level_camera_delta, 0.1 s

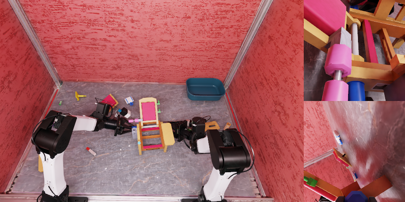R 118 816 494, -69 38 62, 5 87 -49, 21. L -86 818 476, 93 36 1, 10 -25 -96, 18. Camera 872, 2 78 63, 100 -2 0

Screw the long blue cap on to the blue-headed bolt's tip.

R500500498471499496495 L501500499501500500494
